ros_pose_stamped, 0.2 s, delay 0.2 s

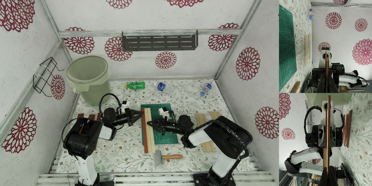R 269 -1 164, 26 97 -1, -1 0 -100, 2. L 336 40 165, 24 -97 0, 1 0 100, 4. Camera -104 68 878, 64 -3 -77, -7 -100 -2
right_pose: {position: {x: 0.2689, y: -0.0012, z: 0.1644}, orientation: {x: -0.703, y: 0.096, z: -0.088, w: 0.699}}
right_gripper: {position: 0.0019}
left_pose: {position: {x: 0.3364, y: 0.0399, z: 0.1646}, orientation: {x: 0.701, y: 0.090, z: 0.082, w: 0.703}}
left_gripper: {position: 0.0041}

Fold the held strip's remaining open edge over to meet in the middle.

right_pose: {position: {x: 0.2700, y: -0.0011, z: 0.1683}, orientation: {x: -0.699, y: 0.090, z: -0.092, w: 0.703}}
right_gripper: {position: 0.0000}
left_pose: {position: {x: 0.3374, y: 0.0416, z: 0.1715}, orientation: {x: 0.701, y: 0.088, z: 0.091, w: 0.702}}
left_gripper: {position: 0.0000}
